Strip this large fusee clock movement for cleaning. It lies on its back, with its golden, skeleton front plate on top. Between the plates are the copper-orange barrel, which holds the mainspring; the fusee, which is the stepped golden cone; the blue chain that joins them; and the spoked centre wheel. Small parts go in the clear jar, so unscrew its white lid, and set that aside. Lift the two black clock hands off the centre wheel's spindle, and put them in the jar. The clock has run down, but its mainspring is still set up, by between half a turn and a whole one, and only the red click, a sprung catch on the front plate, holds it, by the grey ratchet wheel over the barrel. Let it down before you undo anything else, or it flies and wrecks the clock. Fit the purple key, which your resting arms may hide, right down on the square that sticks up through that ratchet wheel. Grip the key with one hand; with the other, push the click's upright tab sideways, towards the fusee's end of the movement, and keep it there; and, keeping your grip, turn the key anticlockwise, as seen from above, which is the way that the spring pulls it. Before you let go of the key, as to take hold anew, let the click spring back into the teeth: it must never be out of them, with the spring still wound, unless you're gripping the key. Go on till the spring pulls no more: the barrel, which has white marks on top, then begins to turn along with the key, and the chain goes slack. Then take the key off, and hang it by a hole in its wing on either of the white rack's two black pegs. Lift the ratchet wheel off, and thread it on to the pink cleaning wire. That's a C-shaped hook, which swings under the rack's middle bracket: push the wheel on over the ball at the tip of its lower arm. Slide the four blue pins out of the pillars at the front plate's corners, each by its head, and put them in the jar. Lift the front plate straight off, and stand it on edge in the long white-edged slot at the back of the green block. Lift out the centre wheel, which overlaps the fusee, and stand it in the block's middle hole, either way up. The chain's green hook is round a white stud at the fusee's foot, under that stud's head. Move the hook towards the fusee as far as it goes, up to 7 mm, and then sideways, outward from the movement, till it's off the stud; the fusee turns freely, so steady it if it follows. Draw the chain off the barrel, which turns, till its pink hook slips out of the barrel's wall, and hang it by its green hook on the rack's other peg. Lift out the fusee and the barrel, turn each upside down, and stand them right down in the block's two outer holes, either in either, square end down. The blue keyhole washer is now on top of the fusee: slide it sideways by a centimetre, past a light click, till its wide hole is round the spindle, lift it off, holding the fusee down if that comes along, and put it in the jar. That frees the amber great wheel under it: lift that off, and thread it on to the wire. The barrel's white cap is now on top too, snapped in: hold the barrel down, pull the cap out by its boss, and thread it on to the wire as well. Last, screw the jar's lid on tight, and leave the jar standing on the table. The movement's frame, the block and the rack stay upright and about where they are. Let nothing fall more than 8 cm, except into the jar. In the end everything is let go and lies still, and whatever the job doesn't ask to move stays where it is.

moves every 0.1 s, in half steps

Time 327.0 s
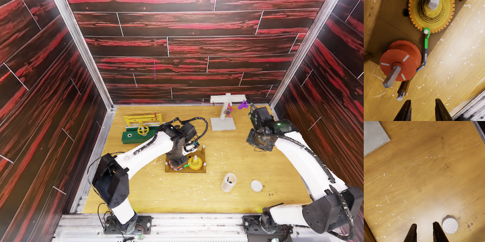C551 R586671354521590538588500452020 L494690339500600506549505413024

L548550489493542496500
L540542491494534495500
L534536490494528495500
L530532490493524496500
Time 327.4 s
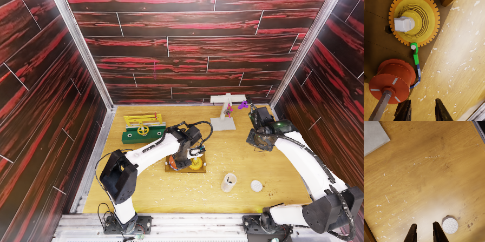C551 R586671354521590538588500452020 L499695339501600505535504406024

L526528489493520496500
L522526487493518496500
L520520488493514496500
L517520489493514496500
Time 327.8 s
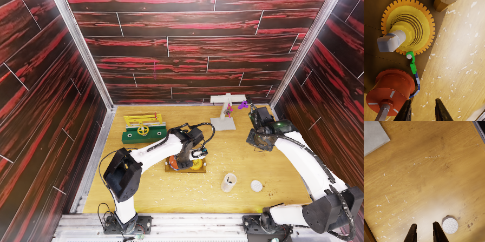C551 R586671354521590538588500452020 L501698340501600504529504404024

L518522487493514496500
L518520487493512496500
L514516485493510496500
L510514485493508496500
